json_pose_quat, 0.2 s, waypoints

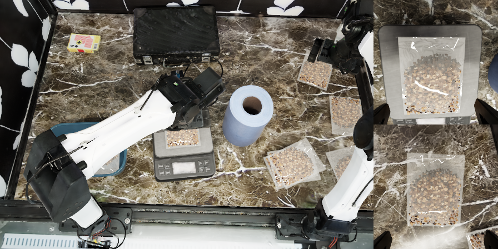R 487 -379 104, 29 -13 -95, -32 -95 3, 93. L 267 73 132, 24 4 -97, 15 -99 0, 94. Camera -1 53 821, 35 0 -94, 3 -100 1
{"right": {"position": [0.487, -0.379, 0.104], "rotation": [0.043, 0.974, -0.159, 0.156], "gripper": 0.093}, "left": {"position": [0.267, 0.073, 0.132], "rotation": [0.011, -0.990, -0.072, -0.124], "gripper": 0.094}}

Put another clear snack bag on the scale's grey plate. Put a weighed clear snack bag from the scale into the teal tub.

{"right": {"position": [0.496, -0.385, 0.088], "rotation": [0.026, 0.972, -0.168, 0.160], "gripper": 0.095}, "left": {"position": [0.267, 0.073, 0.134], "rotation": [0.011, -0.989, -0.073, -0.125], "gripper": 0.095}}
